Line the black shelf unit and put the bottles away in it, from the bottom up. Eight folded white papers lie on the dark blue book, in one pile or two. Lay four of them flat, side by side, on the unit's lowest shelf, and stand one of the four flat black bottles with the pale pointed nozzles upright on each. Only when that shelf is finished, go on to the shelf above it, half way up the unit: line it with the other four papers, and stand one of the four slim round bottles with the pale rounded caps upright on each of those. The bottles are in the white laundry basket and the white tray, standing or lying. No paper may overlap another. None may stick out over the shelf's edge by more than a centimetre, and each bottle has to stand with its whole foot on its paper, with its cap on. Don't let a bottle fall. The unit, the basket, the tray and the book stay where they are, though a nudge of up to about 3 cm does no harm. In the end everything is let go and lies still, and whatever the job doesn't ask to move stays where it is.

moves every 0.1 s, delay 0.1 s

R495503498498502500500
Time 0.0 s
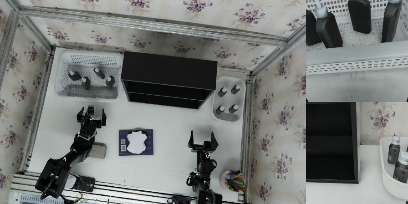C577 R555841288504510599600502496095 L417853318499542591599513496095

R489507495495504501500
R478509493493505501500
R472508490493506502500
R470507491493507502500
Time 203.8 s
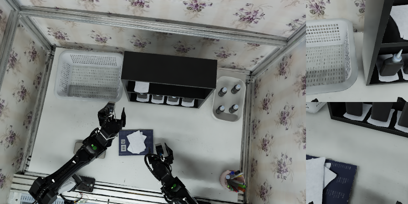C577 R498848271476548585596498528078 L448816312514548587599499485075

R456501505504495505500 L466504486504505498500
R458505503503494504500 L466505485503505498500
R460507501501494503500 L467504485504505498500
R463510501501493502500 L468504485504505498500
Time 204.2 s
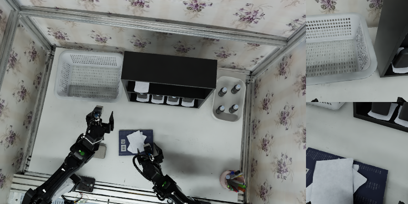C577 R485853270469548582593499536082 L435819308515547587599499484075

R464514500501492502500 L469506485504506499500
R474516501501494502500 L469506487503505499500
R482515501501495502500 L472506488503504500500
R489507501502497503500 L483505491503505500500
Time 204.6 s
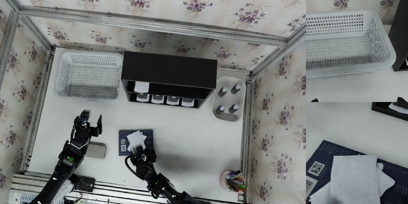C577 R477859270464549579591498542082 L423821304514546588599499484075

R491500501502498503500 L487507491502505500500
R493499500502498502500 L488507492502504500500
R495500499 L487506492502503500500
R496502498 L490504492502503500500
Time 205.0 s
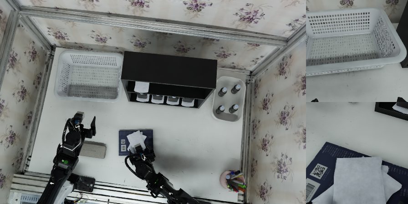C577 R475860271462547580591500542082 L415823302514545588599499484075

R497503498 L494503493502503499500
R497504497 L496505493501503500500
R497504497 L496506493501503500500
R498503498 L495506493
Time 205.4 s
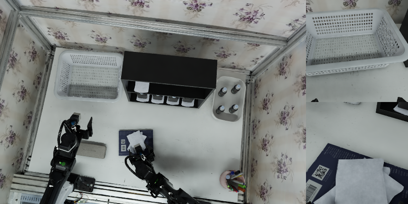C577 R474860271462546580590500543082 L412822302515543589599500484075

L494507492
L495506492
L498506493
L501505495
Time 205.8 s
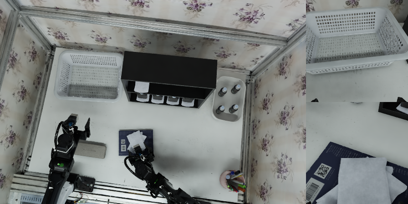C577 R474860270461547579590500544082 L409823301515543589599500484075

L503505495
L502505496
L502505496
L502505496
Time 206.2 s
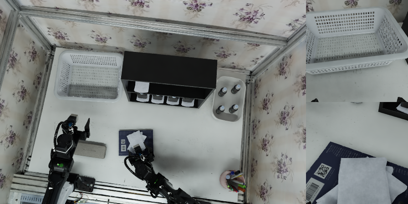C577 R474860270461547579590500544082 L409823300516543589598500483075

L501503497
L501500498
hold
hold
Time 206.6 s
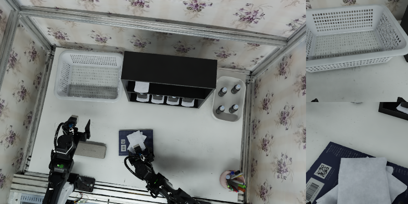C577 R474860270461547579590500544082 L409825299517544588598500482075

hold
hold
L500498501
hold
hold
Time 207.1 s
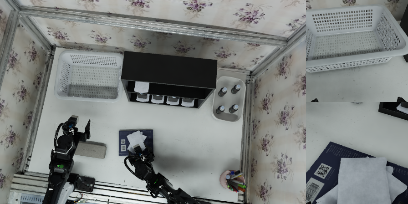C577 R474860270461547579590500544082 L409825299517543589598499481075

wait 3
R501501502500501501500
R501502504
R501505504501502501500
R500506504
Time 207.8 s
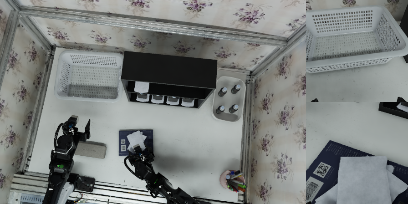C577 R474861270461547579590500544082 L410824299517543589598500481075

R501504504501502501500
R501502504
R501502503
R501503503
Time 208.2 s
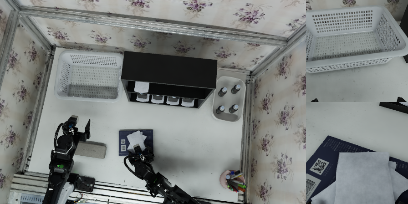C577 R474864270461548579590499544082 L410824299517543589598500481075

R502503503
R502501503
R502500503
R502500502
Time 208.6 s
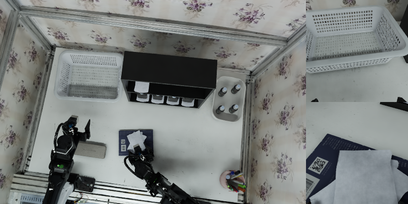C577 R473866271461547579590500544082 L409824299517543589598500481075

R503500502
R503500502
R503499502
R503500502
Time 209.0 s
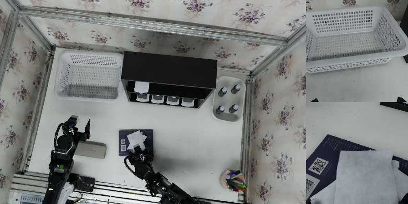C577 R473866271461547579590500544082 L409824299517543589598500481075

R503500502
R503500501
R502500501
hold
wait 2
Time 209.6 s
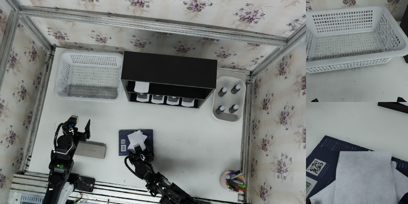C577 R474865271462546580590500543082 L409824299517543589598500481075

hold
R500500500499500500495
R500500500499500500495
R500500500499500500495
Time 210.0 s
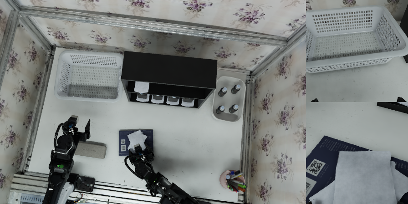C577 R474865271462546580591500543080 L409824299517543589598500481075

R499500499499500499495
R499500499499500499495
R499500499499499499495
R500500500500499499495
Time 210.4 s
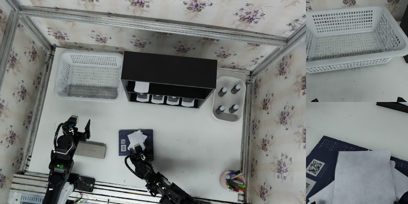C577 R474866271463546580591501542072 L409824299517543589598500481075

R500500500500499499495
R499500499500499499495
R500500499500499499495
R500500499500499499495
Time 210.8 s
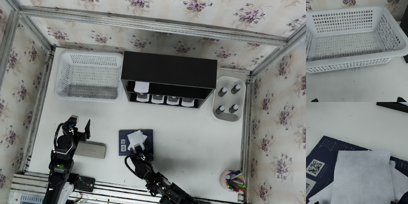C577 R474866271463546580591500542066 L409824299517543589598500481075

R500500499500499500495
R500500500500499500495
R498492500501499502509
R497484501503500503500
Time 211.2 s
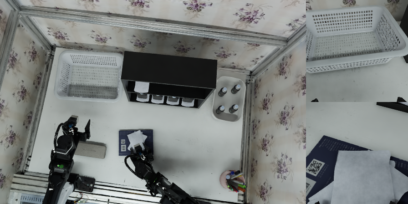C577 R474866271463547580591500542065 L409824299517543589598500481075

R498476504503501503500
R498470506503503504500
R501462513503506504500
R505456519503510504500
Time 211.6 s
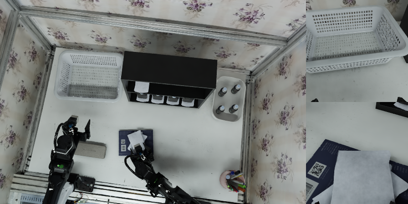C577 R474861271463547580591500542066 L409824299517543589598500481075

R511455523502512503500
R516458523501512502500
R518462522500512501500
R519465521500512501500
